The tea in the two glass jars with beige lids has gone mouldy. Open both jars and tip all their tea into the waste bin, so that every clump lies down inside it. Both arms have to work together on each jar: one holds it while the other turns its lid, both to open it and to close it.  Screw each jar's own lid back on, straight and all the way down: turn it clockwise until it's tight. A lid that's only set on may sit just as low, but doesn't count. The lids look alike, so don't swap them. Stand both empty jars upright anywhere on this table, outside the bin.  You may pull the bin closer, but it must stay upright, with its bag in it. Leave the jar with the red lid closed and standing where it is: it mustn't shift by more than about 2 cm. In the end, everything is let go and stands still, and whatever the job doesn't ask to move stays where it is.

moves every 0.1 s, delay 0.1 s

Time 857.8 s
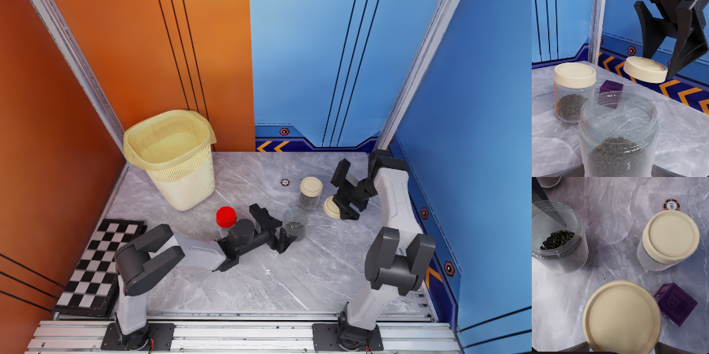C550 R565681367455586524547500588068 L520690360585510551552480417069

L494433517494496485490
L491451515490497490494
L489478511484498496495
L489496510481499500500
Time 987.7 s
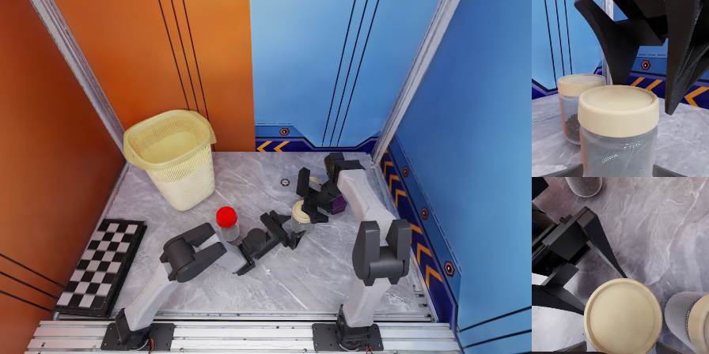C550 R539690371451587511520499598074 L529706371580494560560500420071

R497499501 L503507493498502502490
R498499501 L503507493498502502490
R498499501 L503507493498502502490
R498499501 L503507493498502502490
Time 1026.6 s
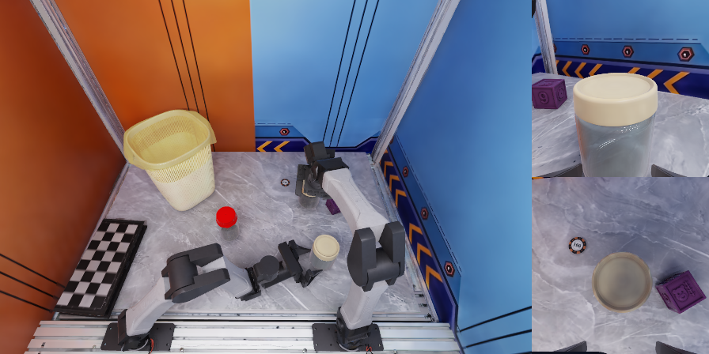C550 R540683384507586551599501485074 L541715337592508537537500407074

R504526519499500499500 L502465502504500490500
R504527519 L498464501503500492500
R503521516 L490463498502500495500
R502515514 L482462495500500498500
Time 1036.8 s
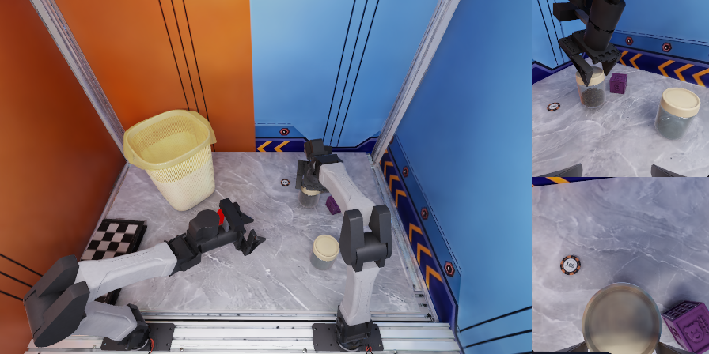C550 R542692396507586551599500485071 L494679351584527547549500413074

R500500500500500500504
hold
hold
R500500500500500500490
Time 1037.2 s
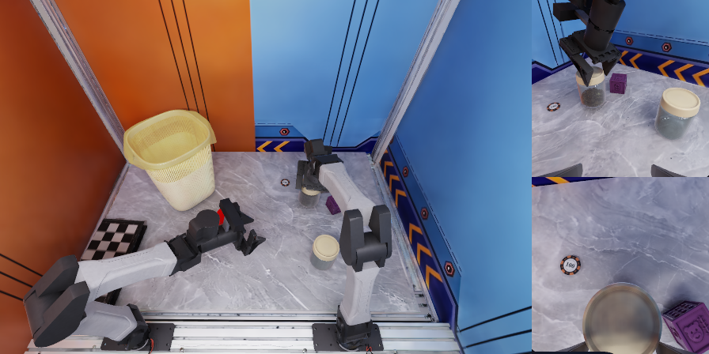C550 R542692396507586551599500485071 L494679351584527547549500413074

hold
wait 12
R500498500
R500496500
R500491500
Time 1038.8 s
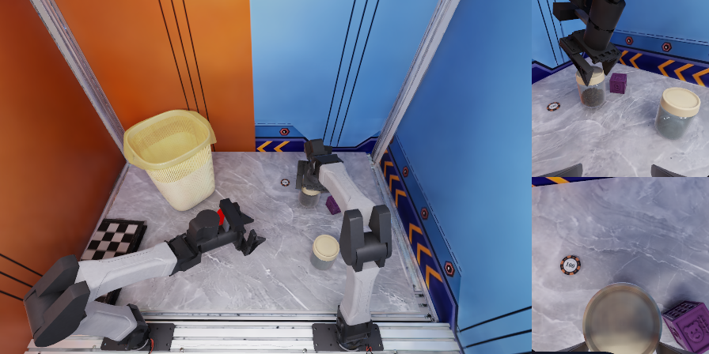C550 R542692396507586551599500485070 L494679351584527547549500413074

R500486500
R499481498 L506497503
R497477497 L511495506501500499500
R491477488503499501490 L521495512502500497500
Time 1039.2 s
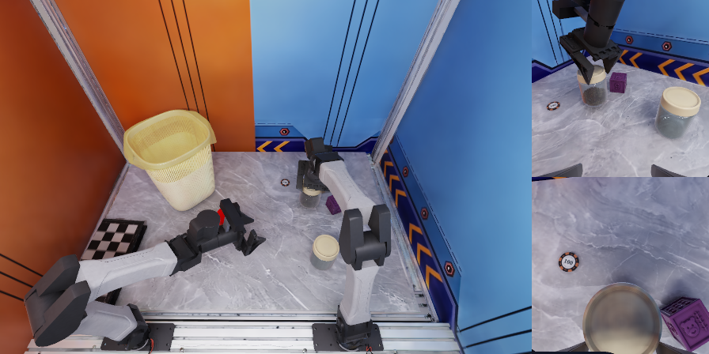C550 R542690395508588547599499485070 L494680351584529547549500413074

R486477479504498501490 L530494517504500495500
R480478467505497501490 L531502518505499493500
R476477458506496501490 L528507517506499492500
R476476462508497502490 L524506512507500492500
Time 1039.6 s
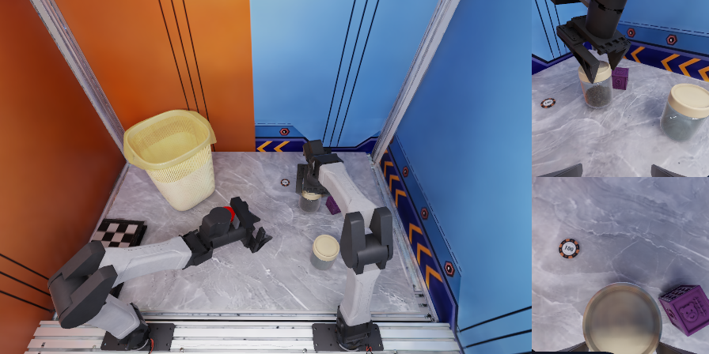C550 R539690386507590544599498489070 L500688356583531546549498413074

R478476466509499502490 L523508511508500491500
R481478468509500502490 L523511510508499491500
R483480471509501502490 L521514508507499491500
R482483472509501501490 L521515508507499491500
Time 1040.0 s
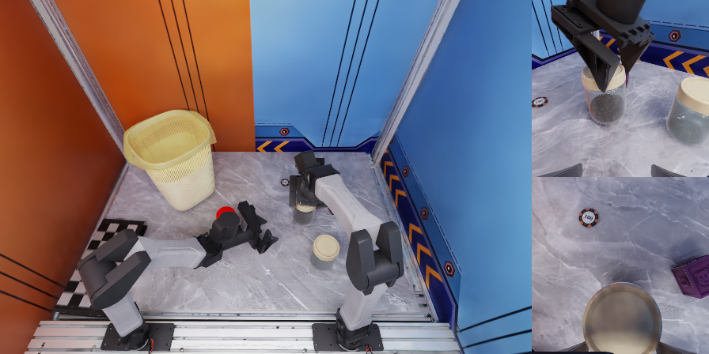C550 R532689374503590544600499494070 L506698359585528546548499412074

R484486474509502501490 L519511509508499490500
R487488477509502501490 L518507510508498490500
R492487487509503501490 L515496507508498491500
R495490495510503502490 L517489508508498490500
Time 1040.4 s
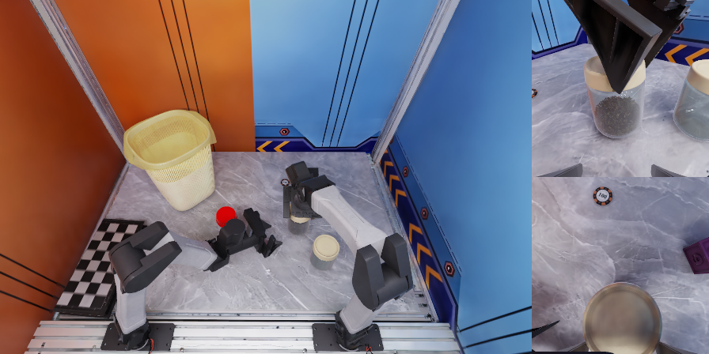C550 R527690364502590543600499497070 L509708360585525546548498412074

R497493499510504502490 L518484509509498489500
R496496499510503501490 L519486510509498489500
R494494502511503502490 L518487509508498491500
R495494502509502502490 L515483508507498492500
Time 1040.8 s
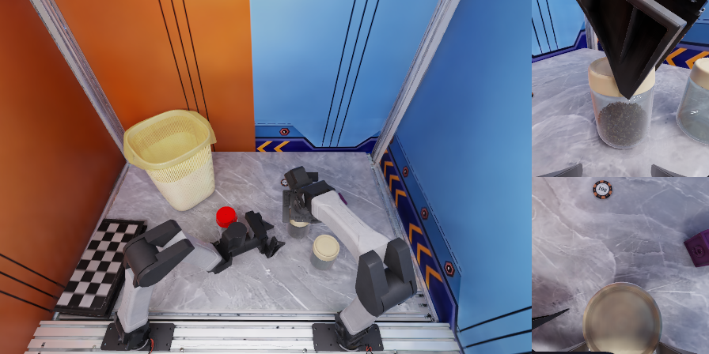C550 R527691363503589545600499496070 L512710362586520547548499412074

R495496503508502502490 L514481507507498492500
R496499503508502502490 L513482507507498492500
R496502503507502502490 L513486507506498492500
R497502502506502501490 L512488506505498493500
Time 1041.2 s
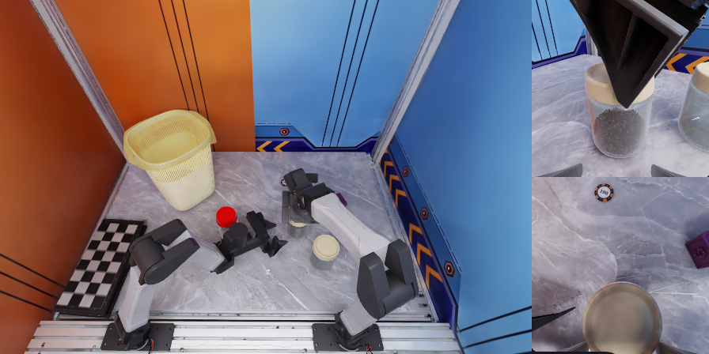C550 R527691363502588547600500495070 L514710363587515547548499412074

R497502501505502501490 L510486504505498494500
R498503500505502500490 L509483504505498494500
R498503500505502500490 L509482503505498495500
R498503498504502500490 L508483503504498495500
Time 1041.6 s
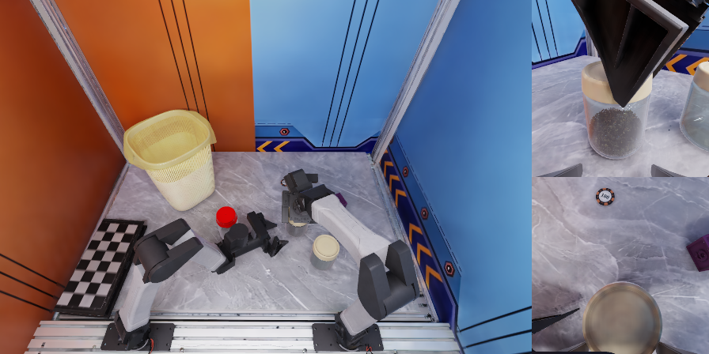C550 R527692364502587549600500495070 L514710363587514547548499412074

R498503498503502500490 L508484503504498495500
R498503497503502500490 L507486503504498496500
R499503497503502500490 L504491502503499497500
R499503497 L501496502
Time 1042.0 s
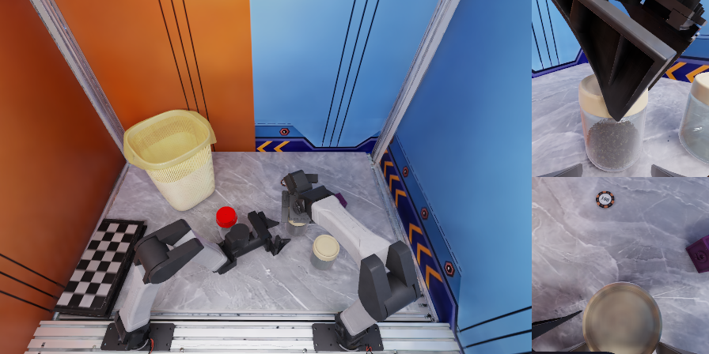C550 R526692364503586551600500494070 L517706364587509548549500413074

R499502497
R499503497 L499502500
R499502497 L499503500
R499502497 L499503500
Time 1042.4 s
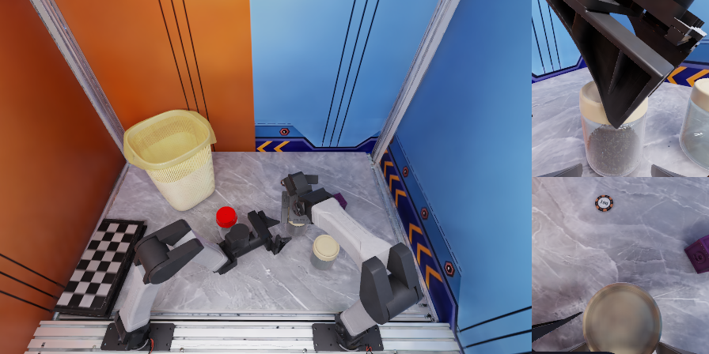C550 R526692364503585552600500493070 L517705364587508549549500413074

R500502497 L499503500
R500502497 L499502500
R500502497
R500502497
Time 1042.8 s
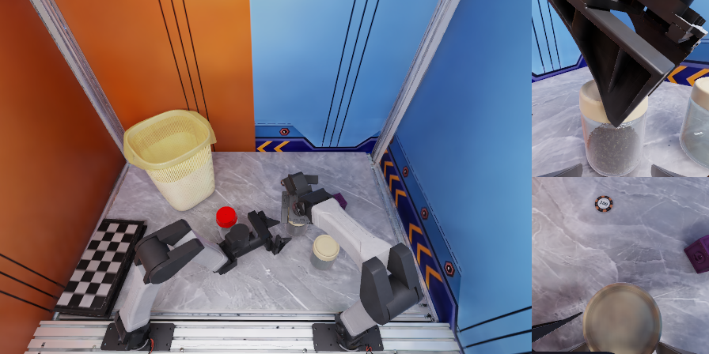C550 R526692364503585553600500493070 L517706364587508549549500413074

R500502497
R500504497 L501501502
R500506497 L504501503500500499500
R500506497 L506501505501500498500
R500506497 L507500506
R500506497 L507498506502500497500
R500506497 L507495506502500496500
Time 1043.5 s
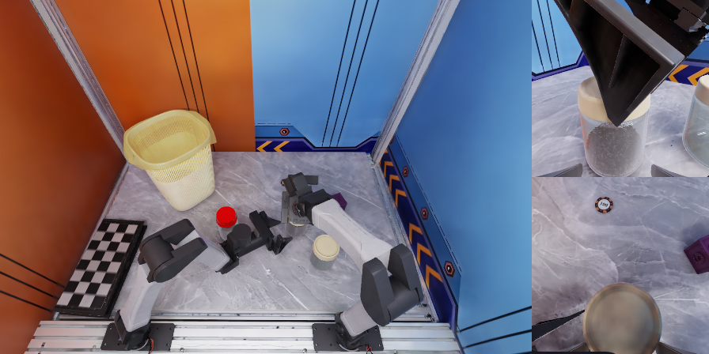C550 R526692364503585553600500493070 L518707365587508549549500413074

R500506497 L507494506502500496500
R500506497 L507495506502500496500
R500506497 L506495504502500497500
R500506497 L504495502501500497500
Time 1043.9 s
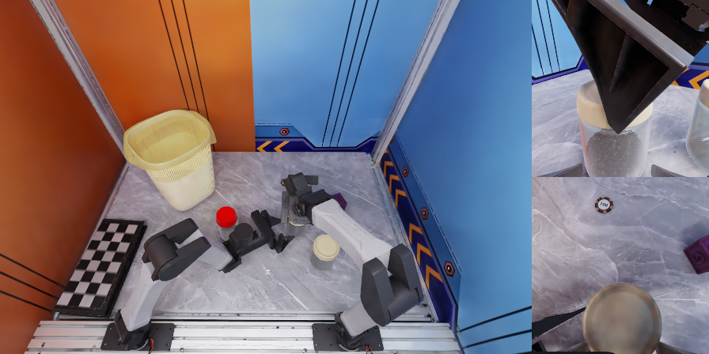C550 R526692364503584553600500493070 L520707367587505549549501413074

R500506497 L502496501
R500506497 L501495501
R500506497 L501496501
R500506497 L501497501
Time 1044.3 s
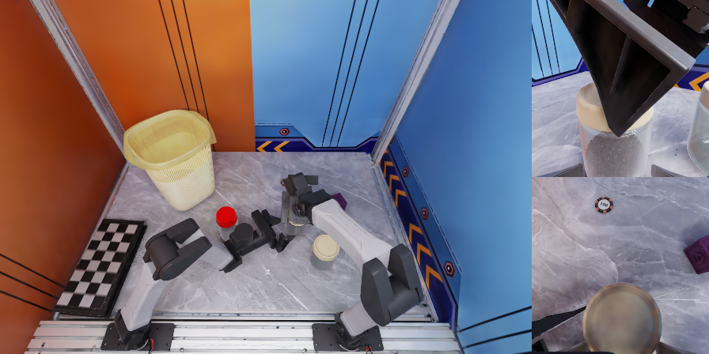C550 R526692364503584553600500493070 L520707367587504549549501413074

R500506497 L501497501
R500506497 L501498501
R500506497
R500506497
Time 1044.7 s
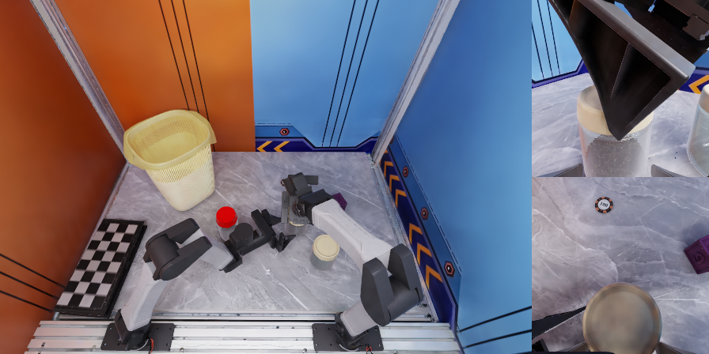C550 R526692364503584553600500493070 L521706367587503549549500413074

R500506497
R500506497
R500506497 L501500501
R500505497 L502500502
R500506497 L504500503501500499500
R500505497 L505501504
R500506497 L505502504501500498500
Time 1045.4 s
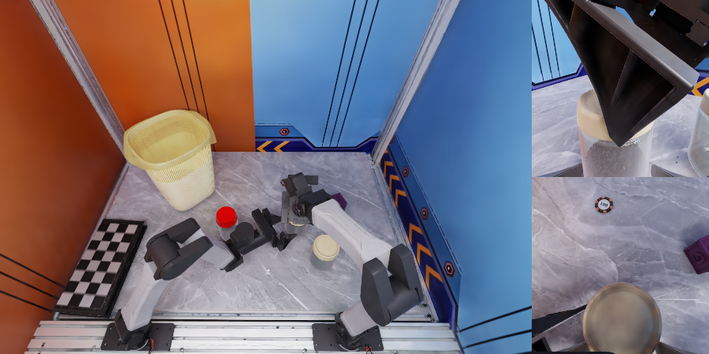C550 R526692364503584553600500493070 L522706368587501549549500413074

R500505497 L505501504
R500505497 L505500503501500498500
R500505497 L504498503
R500505497 L503498502
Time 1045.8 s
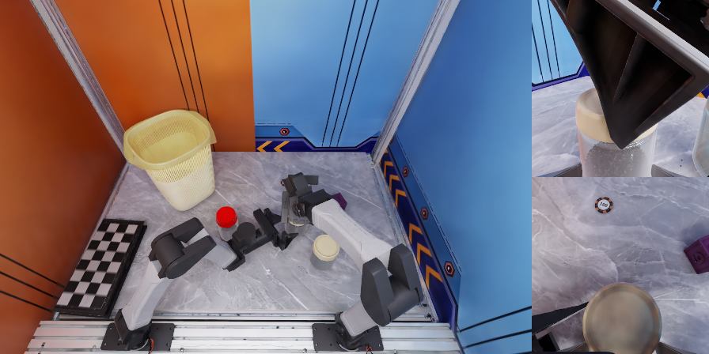C550 R526692364504584554600500493070 L523707369587500549549500413074

R500505497 L502498501
R500505497 L502498501
R500505497 L502498501
R500505497 L502498501
R500505497497500500490 L502498500
R500505497497500500490 L502498500
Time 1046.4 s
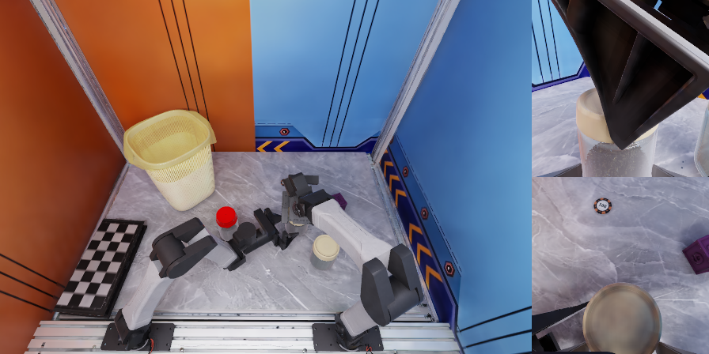C550 R526692365504584554600500492070 L524707370587500549549500413074

R500505496497499500490 L501498500
R500505496497499500490 L501498500
R499505496497499500490 L501498500
R499505496497499500490 L501498499
R500505496497499500490 L501498500
R499505496497499500490 L501498500
R499505496497499500490 L501498500
R499505496497499500490 L501498500
R499505496497499500490 L500498501
R499505496497499500490 L500498501
R500505496497499500490
R499505496497499500490 L501498500
R499505496497499500490
R499505496497499500490
R499505496497499500490
R499505496497499500490
R499505496497499500490
R499505496497499500490
R499505496497499500490 L500499500501500499494
R499505496497499500490 L500500500501500499494
R499505496497499500490 L500500500501500499492
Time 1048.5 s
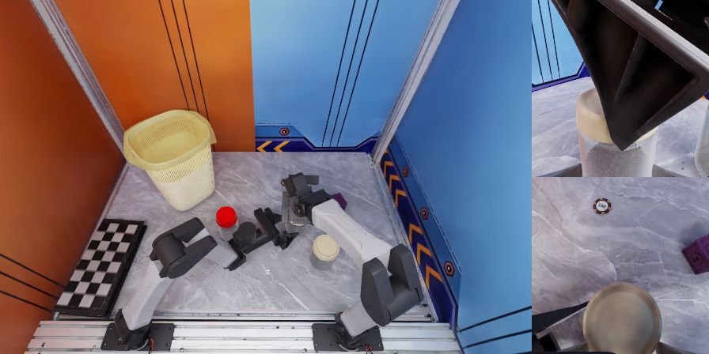C550 R527692365504584554600500492070 L524707370587500549549500413073

R499505496497499500490
R499505496497499500490
R499505496497499500490
R499505496497499500490
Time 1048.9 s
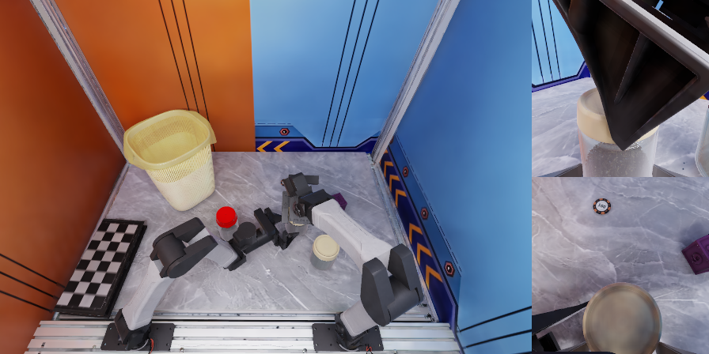C550 R527692365504584554600500492070 L524706370587499550550500413073

R499505496497499501490 L500500500500500500490
R499505496497499501490
R499505496497499500490
R499505496497499500490
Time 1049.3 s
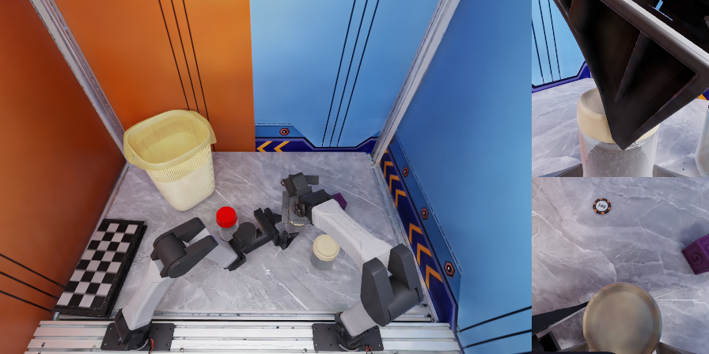C550 R527692365504584554600500492070 L524706370587499550550500413072

R499505496497499500490
R499505496497499501490
R499505496497499501490
R499505496497499500490
R499505496497499500490
R499505496497499501490
R499505496497499501490 L500503500
R499505496497499500490 L500505500
R499505496497499500490 L500505500
R499505496497499501490 L500505500
R499505496497499501490 L499505500
R499505496497499501490 L499505500
R499505496497499501490 L499505500
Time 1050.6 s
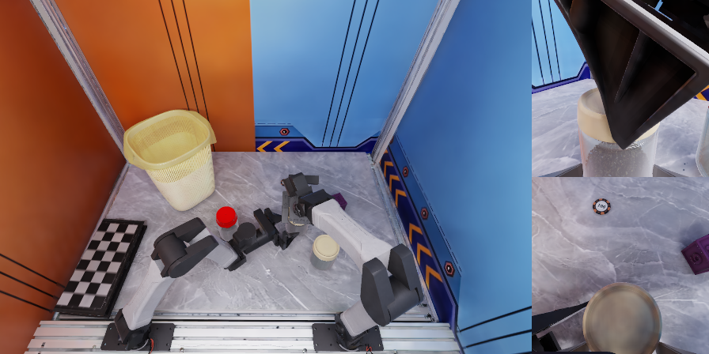C550 R527692365505584554600500492070 L524706370587498550550500413072

R498505496497499501490 L499505499
R498505496497499501490 L499505499
R498505496497499501490 L499505499
R498505496497499501490 L499505500
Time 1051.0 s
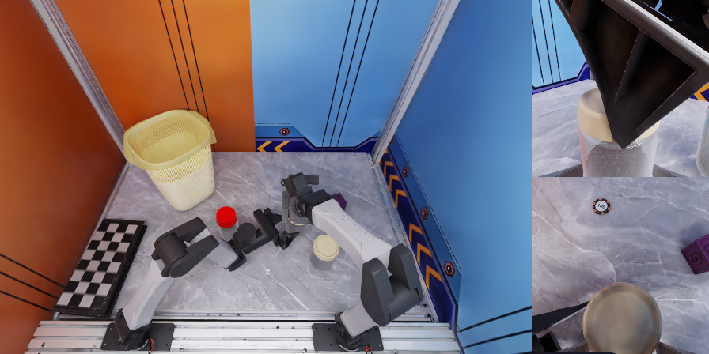C550 R527692365505584554600500492069 L524706370587497550550500413072

R498505496497499501490 L499505500
R498505496497499501490 L499505499
R498505496497499501490 L500504499
R498505496497499501490 L499505499
R498505496497499501490 L499504499
R498505496497499501490 L499504499
R498505496497499501490 L499504499
R498505496497499501490 L499504500
R498505496497499501490 L499504500
R498505496497499501490 L500504499
R498505496497499501490 L500504499
R498505496497499501490 L499504499
R498505496497499501490 L499504500
R498505496497499501490 L499504500
R498505496497499501490 L499504500
R498505496497499501490 L500504499
R500504499497499501490 L499507498
R501503502497500501490 L498509497500500500490
R501503502497500501490 L497509497
R500503501497497501490 L497509497
R500503501497494500490 L497509497
R501503501497490500490 L497509497
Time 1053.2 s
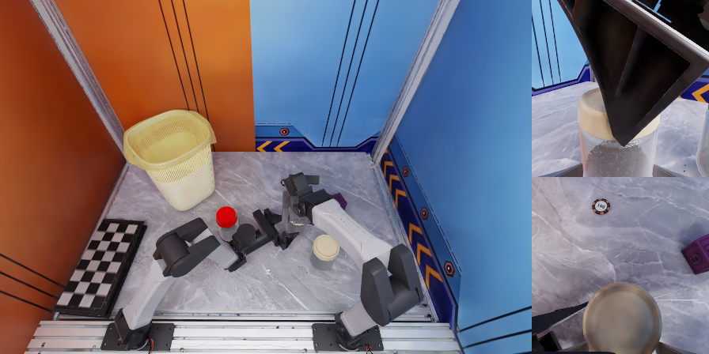C550 R527692365504584554600500492069 L524707370587495550550500413072

R502503501497486500490 L497509497
R503503501497481500490 L497509498
R503503501498477499490 L497509497
R504503501499474499490 L497509497
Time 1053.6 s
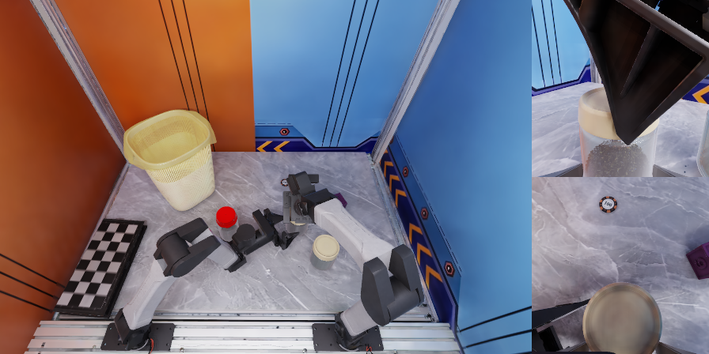C550 R528692365497585552600501506069 L524707370586495550550500413072

R504503501499473499490 L498508497
R503503501500478499490 L498508497
R502504501500485499490 L498508497
R501504501500490499490 L498508497
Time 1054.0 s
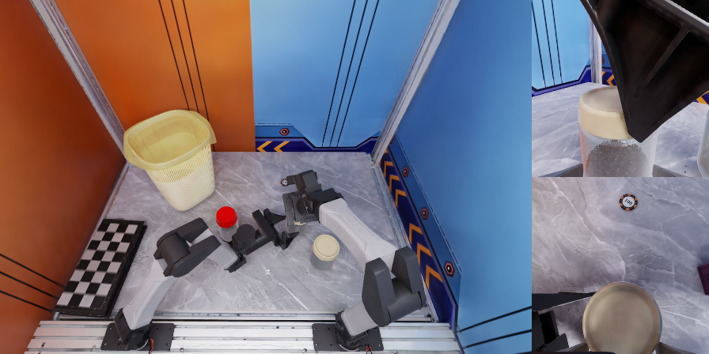C550 R529692365489585551598501521069 L524707370586494550550500414072

R501503501500493499490 L499508497
R501503501500495499490 L499508497499501503490
R502504501500496499490 L500508497499501503490
R502504501500496499490 L500508498499501503490
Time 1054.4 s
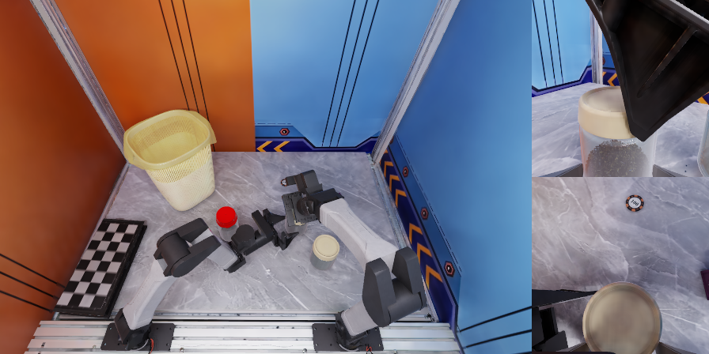C550 R528692365487585550597501524069 L523707370586494551551500414072

R502504501500496499490 L500508498498501503490
R502503501500496499490 L500508498498501503490
R502503501500497499490 L500508497498501503490
R502503501500497499490 L500508498499501503490
R502503501500494499490 L500506499499501503490
R502503501500492499490 L500505501498500503490
R503503501500484499490 L500505501498500503490
R505503502500478498490 L500505501499500503490
R506503503500473498490 L500505501499500503490
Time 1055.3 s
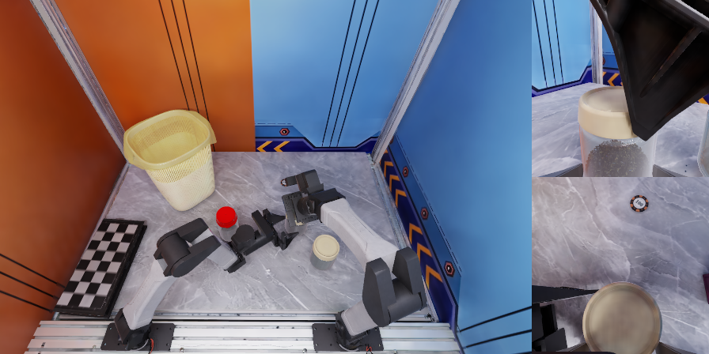C550 R529692365481585548594501535069 L523707370586494551551500414071

R506503503500470498490 L500505501498500503490
R506502504500469498490 L500505501498500503490
R506502504500468497490 L500505501499500503490
R506502505500468497490 L500505501499500503490
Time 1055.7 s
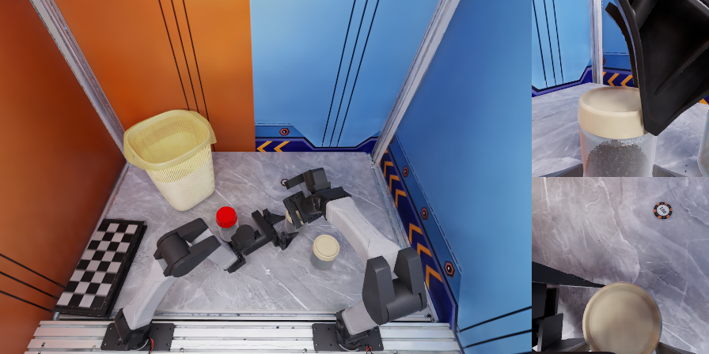C550 R530692366470585543583501555069 L523707370586494551551500414071

R506503505500468497490 L500505501498500503490
R505503505501469497490 L500505501498500503490
R505503505501470497490 L500505501499500503490
R504503505501471497490 L500505501499500503490
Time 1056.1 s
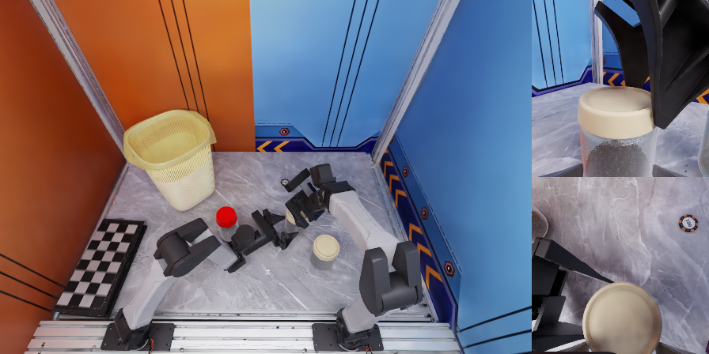C550 R532692367460585534566500575069 L523707370586494551551500414071

R504503505501472497490 L500505501499500503490
R504503505501474497490 L500505501499500503490
R504503505501475497490 L500505500498500503490
R504503505501477497490 L500505501498500503490
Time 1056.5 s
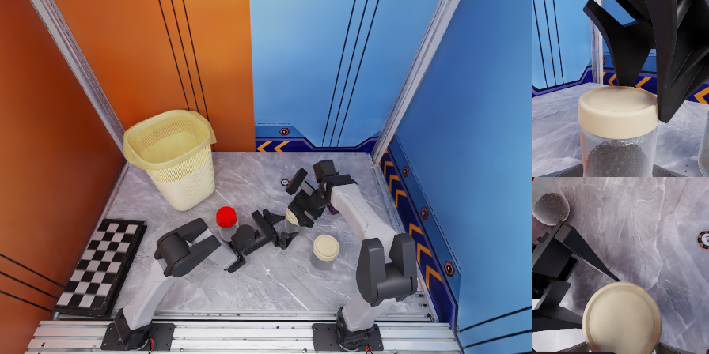C550 R533692368454585525548500588069 L523707370586494551551500414071

R504503505501477497490 L500504501499500503490
R504503506501479497490 L500505500498500503490
R504503505501479497490 L500505501498500503490
R503503505502480497490 L500505501498500503490
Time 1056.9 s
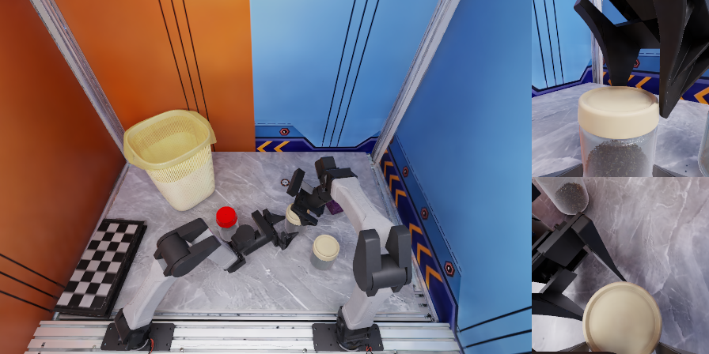C550 R533692369451586516532501595069 L523707370586494551551500414071

R503503505502480498490 L500505500498500503490
R503503504502485498490 L500505501498500503490
R503503503501489498490 L500505501498500503490
R503503503501493498490 L500505500498500503490
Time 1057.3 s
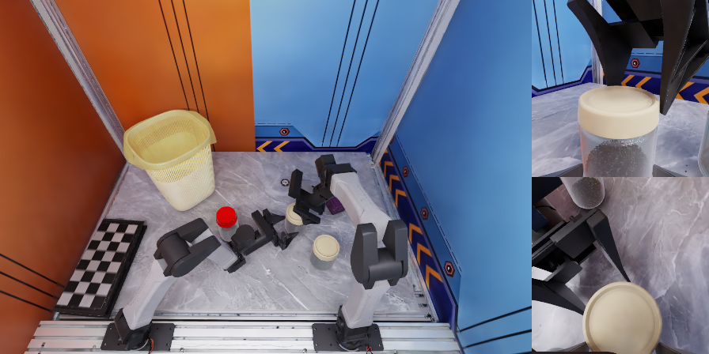C550 R533692370449586511519499598069 L523707370586494551551500414071

R502503502500495498490 L500505500498500503490
R502503502500496498490 L500505501499500503490
R502503502500496498490 L500505501498500503490
R502503502500496498490 L500505500498500503490
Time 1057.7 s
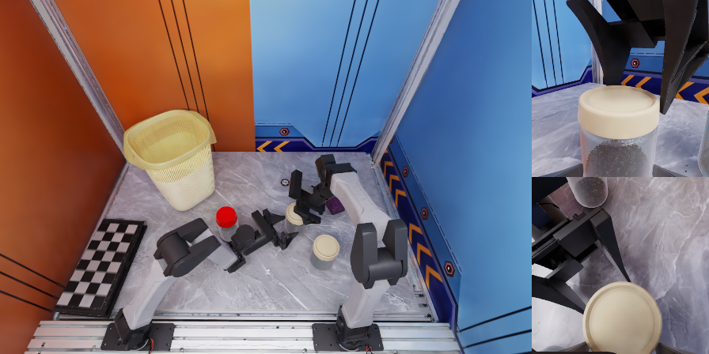C550 R533692370449586511518498598069 L523707370586494551551500414071

R502503502499497498490 L500505501498500503490
R501499501499498498490 L500504500498500503490
R500495500499500498490 L500504500498500503490
R500491500 L500504500498500503490
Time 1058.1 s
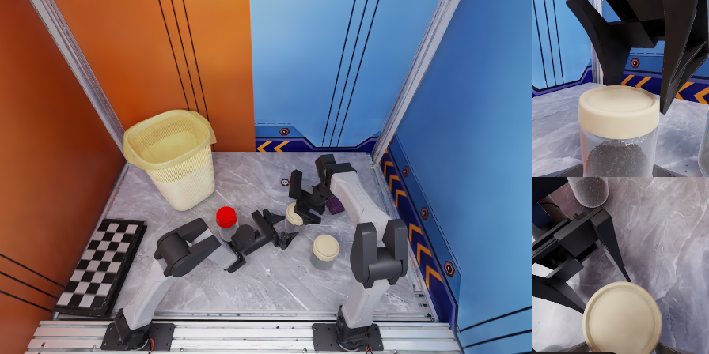C550 R533692370449586510517499598069 L523707370586494551551500414071

R500487500 L500504500498500503490
R500483500 L500504500498500503490
R500479501 L500504500498500503490
R500477501 L500504500498500503490
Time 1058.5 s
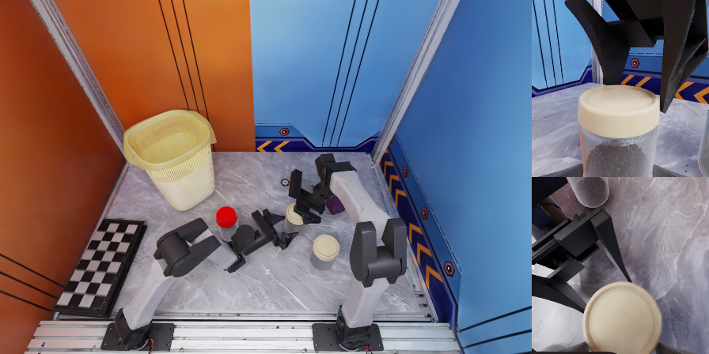C550 R533690370450586509517500598069 L523707370586494551551500414071

R500478501 L500504501498500502490
R501480501 L500504501498500502490
R502479504503500499490 L500504500498500502490
R502478508505500499490 L500504500498500502490
